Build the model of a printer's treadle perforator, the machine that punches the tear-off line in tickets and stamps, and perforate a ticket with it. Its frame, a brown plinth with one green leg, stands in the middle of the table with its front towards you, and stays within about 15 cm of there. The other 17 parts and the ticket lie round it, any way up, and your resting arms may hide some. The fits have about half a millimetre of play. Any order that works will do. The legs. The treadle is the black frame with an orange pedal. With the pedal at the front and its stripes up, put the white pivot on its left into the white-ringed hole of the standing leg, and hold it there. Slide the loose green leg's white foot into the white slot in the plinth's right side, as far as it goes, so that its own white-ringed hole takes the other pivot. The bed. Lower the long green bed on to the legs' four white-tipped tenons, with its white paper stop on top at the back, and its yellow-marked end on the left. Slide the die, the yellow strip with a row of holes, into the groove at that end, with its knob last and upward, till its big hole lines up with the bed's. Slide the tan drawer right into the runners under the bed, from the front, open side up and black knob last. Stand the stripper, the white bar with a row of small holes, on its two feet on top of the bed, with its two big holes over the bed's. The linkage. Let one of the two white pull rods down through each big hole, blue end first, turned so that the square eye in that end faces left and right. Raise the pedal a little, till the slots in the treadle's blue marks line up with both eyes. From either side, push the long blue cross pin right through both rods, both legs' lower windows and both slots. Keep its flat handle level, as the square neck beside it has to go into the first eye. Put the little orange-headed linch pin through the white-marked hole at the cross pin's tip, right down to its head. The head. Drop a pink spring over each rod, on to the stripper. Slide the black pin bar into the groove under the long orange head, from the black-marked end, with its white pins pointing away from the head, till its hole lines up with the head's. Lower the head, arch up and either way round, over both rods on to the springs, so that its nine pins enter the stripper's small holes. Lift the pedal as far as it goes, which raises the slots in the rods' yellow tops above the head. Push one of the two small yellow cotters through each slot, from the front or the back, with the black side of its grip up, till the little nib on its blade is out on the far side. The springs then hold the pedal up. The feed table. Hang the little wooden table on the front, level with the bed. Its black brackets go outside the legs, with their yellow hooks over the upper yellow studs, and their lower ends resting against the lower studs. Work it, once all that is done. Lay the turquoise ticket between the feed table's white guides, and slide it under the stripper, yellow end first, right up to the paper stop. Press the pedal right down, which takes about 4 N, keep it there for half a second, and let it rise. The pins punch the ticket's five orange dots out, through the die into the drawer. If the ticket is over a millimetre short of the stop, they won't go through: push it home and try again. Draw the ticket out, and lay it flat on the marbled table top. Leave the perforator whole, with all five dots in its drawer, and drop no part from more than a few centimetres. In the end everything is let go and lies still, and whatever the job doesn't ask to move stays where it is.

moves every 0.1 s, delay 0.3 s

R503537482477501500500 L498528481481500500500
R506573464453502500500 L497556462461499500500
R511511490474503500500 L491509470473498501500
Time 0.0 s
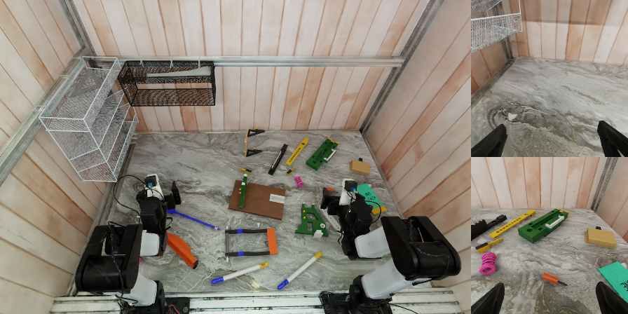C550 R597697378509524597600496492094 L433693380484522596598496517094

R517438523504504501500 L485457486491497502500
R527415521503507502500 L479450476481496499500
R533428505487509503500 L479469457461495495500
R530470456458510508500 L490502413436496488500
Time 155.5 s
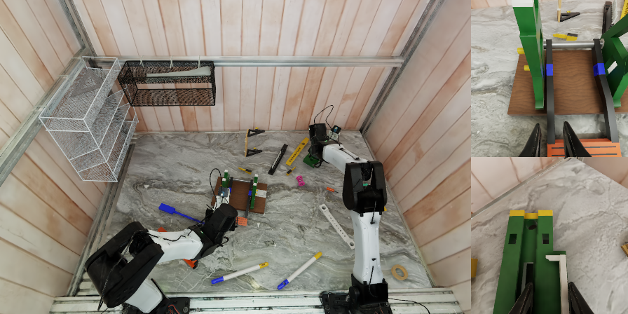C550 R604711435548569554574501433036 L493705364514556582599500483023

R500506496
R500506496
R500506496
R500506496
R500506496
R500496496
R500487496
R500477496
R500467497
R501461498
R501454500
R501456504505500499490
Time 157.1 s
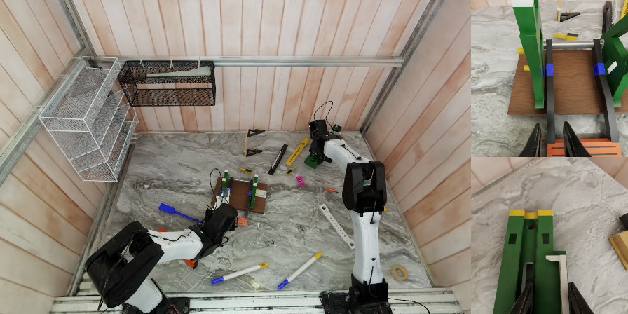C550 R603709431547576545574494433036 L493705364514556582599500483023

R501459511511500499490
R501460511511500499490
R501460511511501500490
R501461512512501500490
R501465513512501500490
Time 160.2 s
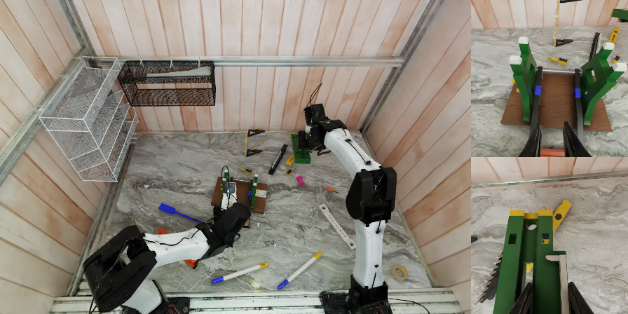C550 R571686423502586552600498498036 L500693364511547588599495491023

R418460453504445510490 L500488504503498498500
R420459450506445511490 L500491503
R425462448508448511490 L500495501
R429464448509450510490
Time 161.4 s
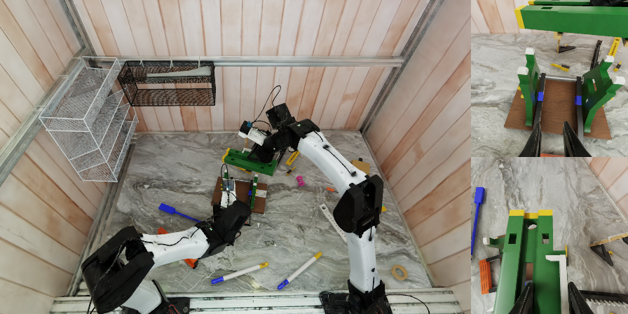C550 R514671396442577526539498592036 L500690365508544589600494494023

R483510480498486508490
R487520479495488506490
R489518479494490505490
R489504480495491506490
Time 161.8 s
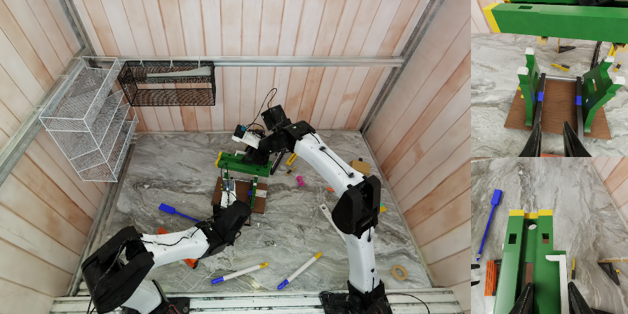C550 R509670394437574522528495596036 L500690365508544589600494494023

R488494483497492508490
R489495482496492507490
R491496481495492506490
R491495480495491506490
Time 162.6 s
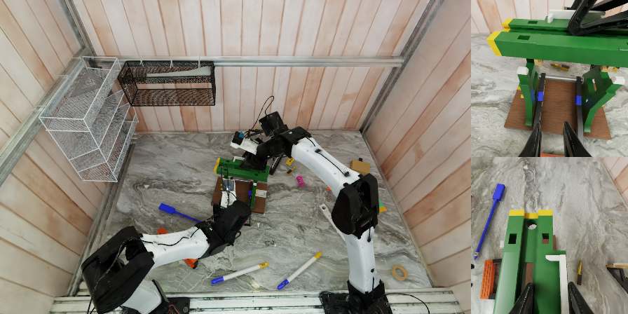C550 R507677392435574518523497597036 L500690365508544589600494494023

R498492497499498503490
R500496499
R500497501
R501497502
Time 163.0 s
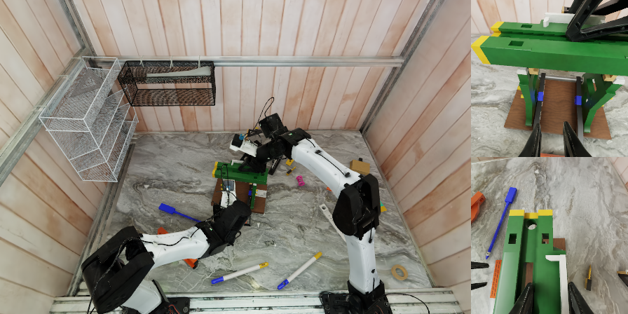C550 R506676388432572512519501598036 L500690365508544589600494494023

R501498503
R501498503
R501500503
R501501502
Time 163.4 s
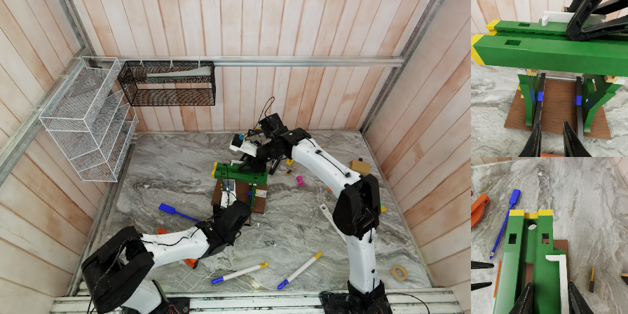C550 R505675387431571511518502598036 L500690365508544589600494494023

R501503501
R501503501
R501503501
R500503501
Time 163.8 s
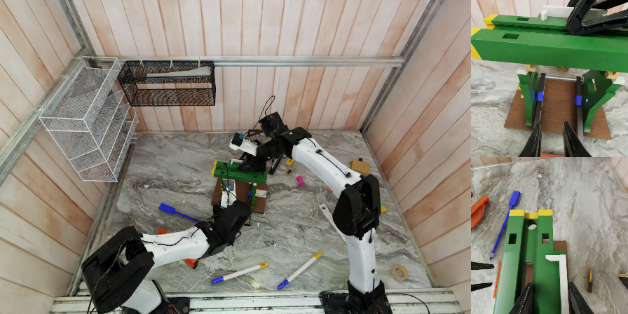C550 R505674388431571512518502598036 L500690365508544589600494494023

R501505501
R502507501501501500490
R503509501
R502511500
R502507501
R502504502503501502490
R502501502503501502490
R502501502
R502500503
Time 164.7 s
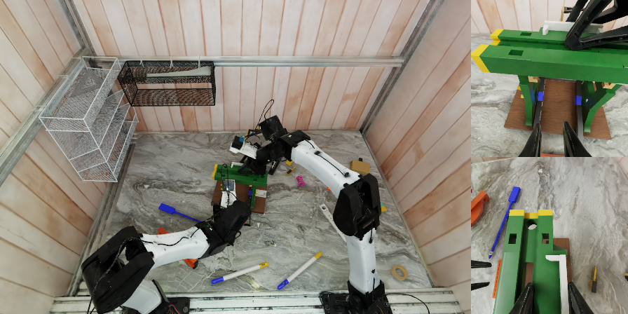C550 R506678387431572511518503598036 L500690365508544589600494494023

R502500502
R502501502
R501501502
hold
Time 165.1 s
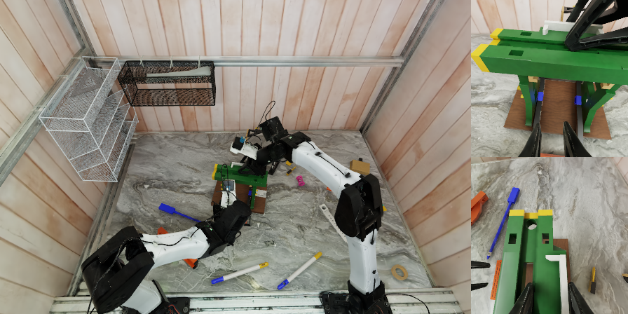C550 R506678387430571512518501598036 L500690365508544589600494494023

hold
R500498500
R500498500
hold
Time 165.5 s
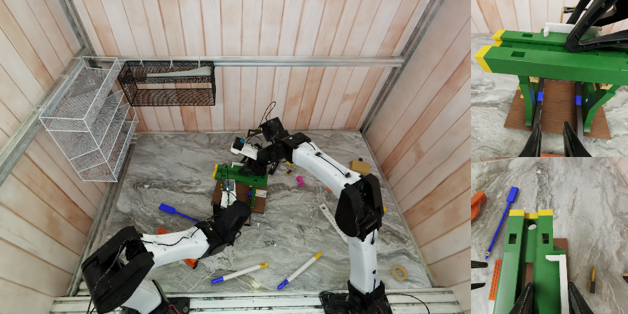C550 R506679388430571512518501598036 L500690365508544589600494494023

hold
hold
hold
R500503500
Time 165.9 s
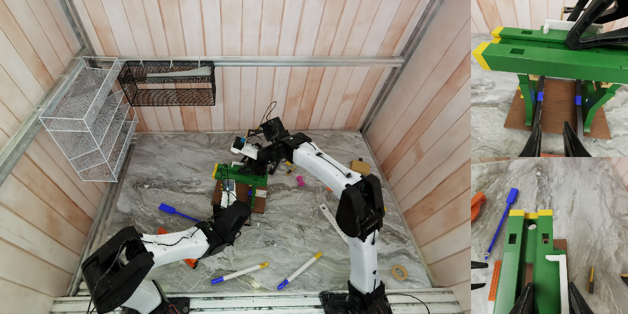C550 R506678388430570513519500598036 L500690365508544589600494494023

R501504500
R501506500
R500506500
R500507499500500499469
R500508499500500499468
R500507499500500499468
R500504499
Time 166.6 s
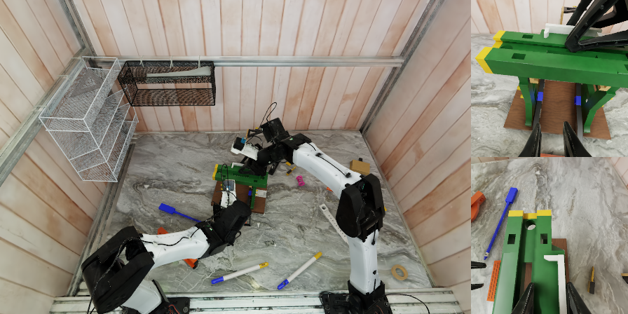C550 R506679388430570513519501598033 L500690365508544589600494494023

R500502499
R500502499
R500502499
R500502499
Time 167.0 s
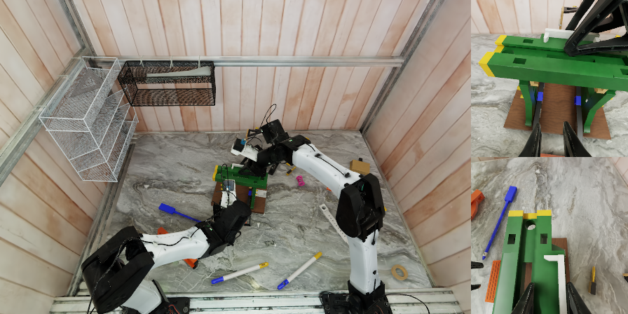C550 R506681388430570513519501598033 L500690365508544589600494494023

R500502500
R501502500
R501502500
R501502500
hold
R501502500
R501502500
R501505501
R502508501499500499490
R502508501
R501511501
R500513500498500500490
R500513500
R500511500
R500508500
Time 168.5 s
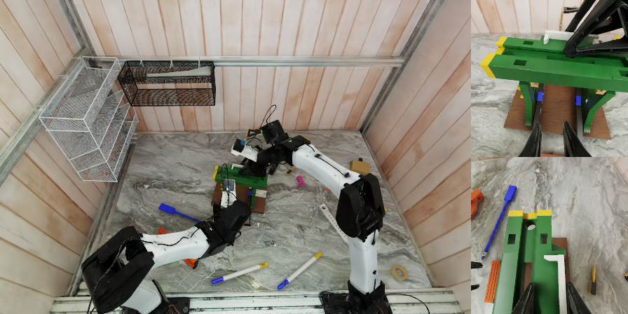C550 R506682388430570513519501598033 L500690365508544589600494494023

R500507500
R500507500
R500507500
R500507500
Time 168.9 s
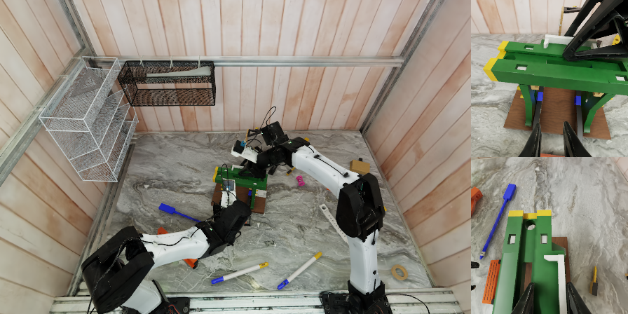C550 R506683388430570513519500598033 L500690365508544589600494494023

R500507500
R500506500
R500506500
R500506500
R500505500
R500505500
R500505500
R500504500
R500503500
R500503500
R500503500
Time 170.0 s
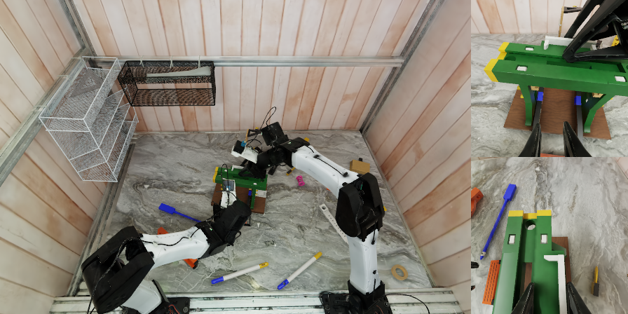C550 R506684388429570513519502598033 L500690365508544589600494494023

R500503500
R500503500
R500503500
R500503500
R500503500
R500503500
R500503500500500499509
R500503500
R500503500
R501502500
R501502500
R501502500500500499514
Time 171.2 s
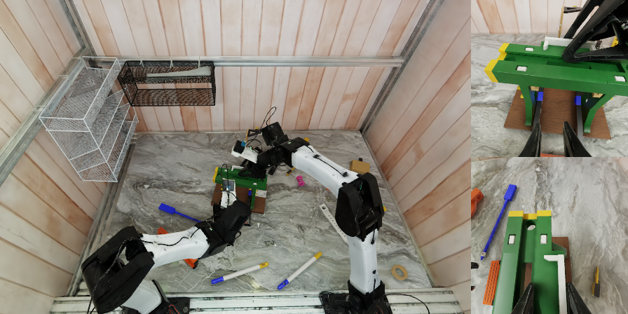C550 R506684388429569512519502598033 L500690365508544589600494494023

R501502500500500499513
R501501499500500499508
R502501498
R502501499
R502501499
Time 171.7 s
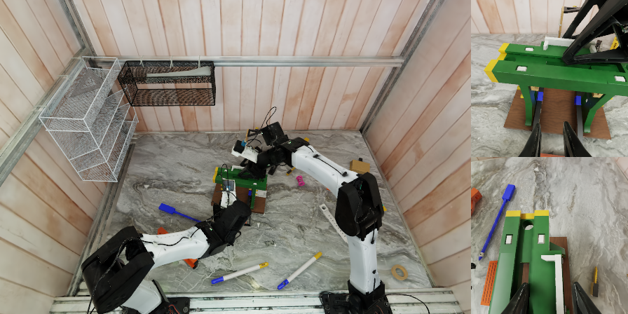C550 R506684389429569513519502598045 L500690365508544589600494494023

R502501498
R502502497498500498500
R510494496499500499500
R518485496
R521480495
R523474496500501499500
R519464503503504501500
R519460506504507500500
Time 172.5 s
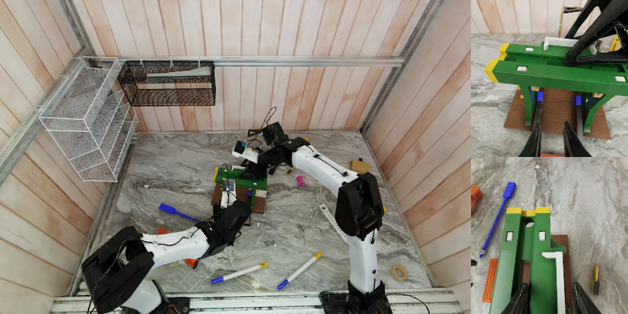C550 R508685388431571511519504598045 L500690365508544589600494494023

R525459514503515497500
R532458523503523495500
R541462533501535493500
R551465545503545490500
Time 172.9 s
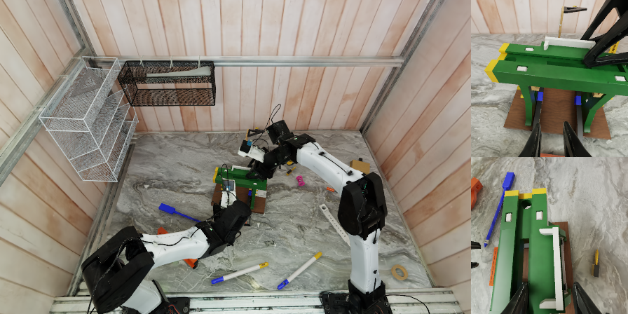C550 R514684388434575510523507597045 L500690365508544589600494494023

R560470555505552489500
R564475558505555489500
R556485547504553493500
R550493544504552494500
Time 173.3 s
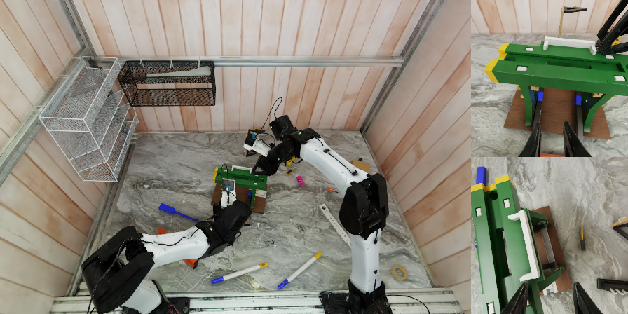C550 R523682394449583521549508587046 L500690365508544589600494494023

R547504542505552496500
R547508544507553497500
R549507543511553498500
R549502546516553499500
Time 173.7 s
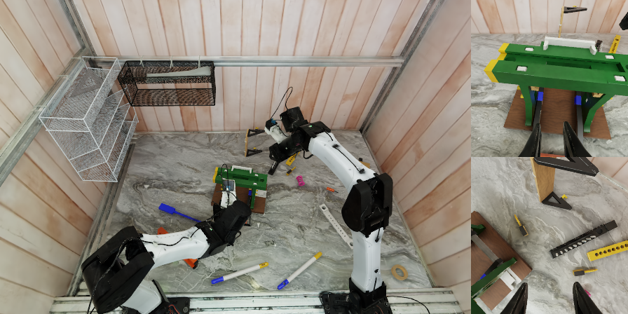C550 R541682407477588541585498553046 L500690365508544589600494494023

R545500545520550500500
R540501545523546501500
R533502542523540502500
R527503541523535503500
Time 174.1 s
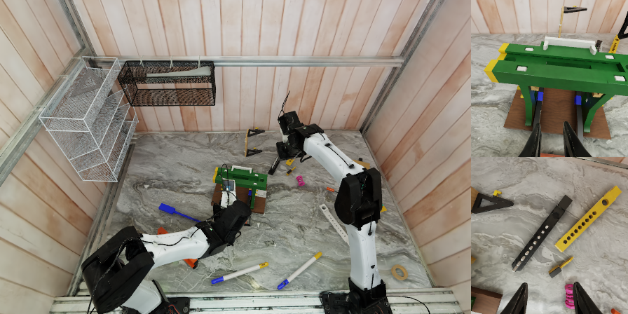C550 R555692416507589546599488508046 L500690365508544589600494494023

R522502539522529503500
R520500537522525502500
R518498535522521501500
R516497534522519501500
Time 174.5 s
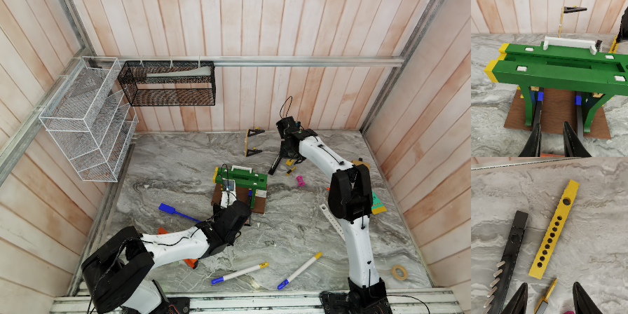C550 R565701424528583549595485472046 L500690365508544589600494494023

R514494532521517501500
R512491530521516502500
R509486527519514502500
R508484525518512502500
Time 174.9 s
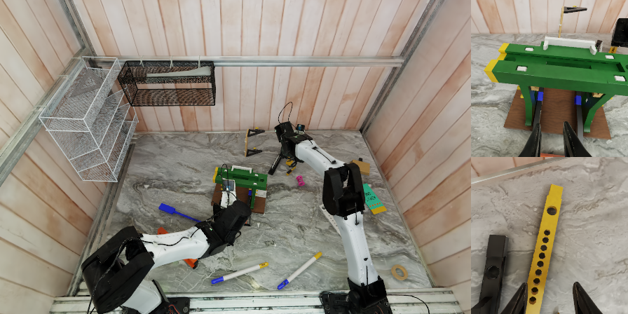C550 R570709430538577551588486455046 L500690365508544589600494494023

R506484524517510503500
R506485522516509502500
R505484519514507502500
R504482516513506502500
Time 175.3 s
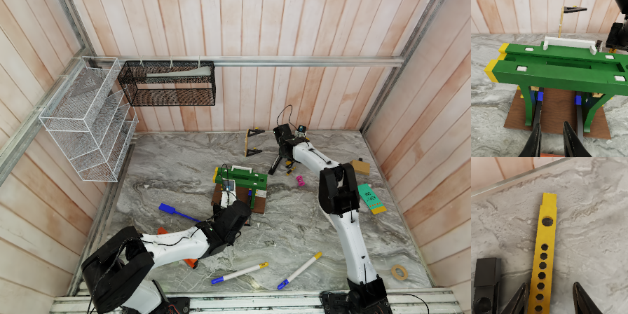C550 R572713434544572553583490445046 L500690365508544589600494494023

R503479514512505502500
R502479513511505502500
R502480512510504502500
R502480512510504502500
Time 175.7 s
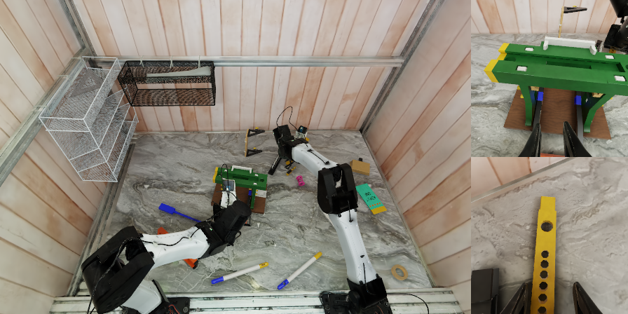C550 R573714436546570554581492442046 L500690365508544589600494494023

R502483511509503502500
R502486508507502501500
R501489505504501501500
R500491503
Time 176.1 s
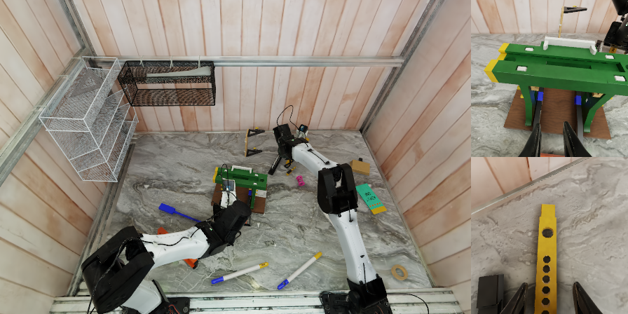C550 R573712438547568557580495440046 L500690365508544589600494494023

R499493501
R499495500
R499498499
R499498499
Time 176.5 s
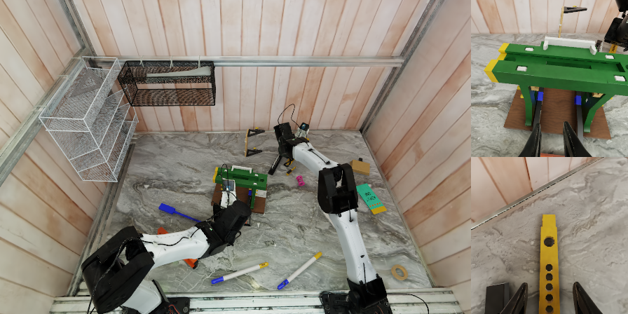C550 R573710439547566559579498439046 L500690365508544589600494494023

R500498499
R500498499
R500498499
R499498499
R500498499
R499498499
R499497499
R499497500
R503502506
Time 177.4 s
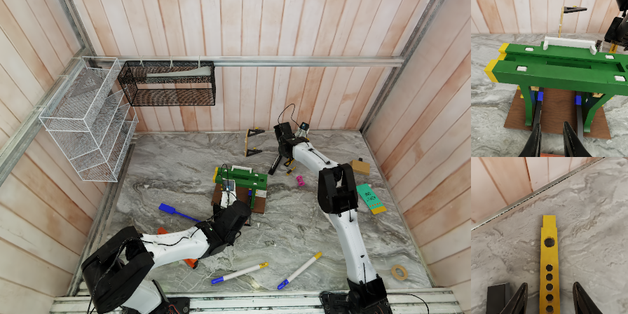C550 R574710439547566559579498439046 L500690365508544589600494494023

R505506510
R507509513499499501500
R508520511497499500500
R507532507495498499500
R504542503492498499500
